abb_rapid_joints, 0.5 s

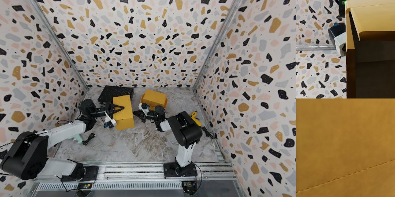R joints 23 107 38 68 -54 3, 327 -18 166, 22 97 -2, 97 -23 -6, 0. L joints -18 86 41 43 62 91, 308 50 254, 19 -98 -1, -1 1 -100, 2. Camera -62 -91 791, 64 -3 -77, -3 -100 2
T_ROB_R: MoveAbsJ [22.8,107.0,37.7,68.1,-53.6,3.3], vmax, fine, tool0;
T_ROB_R: g_MoveTo 0.0;
T_ROB_L: MoveAbsJ [-17.8,86.3,40.9,42.8,61.8,91.4], vmax, fine, tool0;
T_ROB_L: g_MoveTo 1.5;

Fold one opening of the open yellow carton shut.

T_ROB_R: MoveAbsJ [23.5,104.9,37.5,66.4,-52.1,2.2], vmax, fine, tool0;
T_ROB_L: MoveAbsJ [-18.2,86.2,40.9,42.4,61.7,91.4], vmax, fine, tool0;
T_ROB_L: g_MoveTo 0.0;
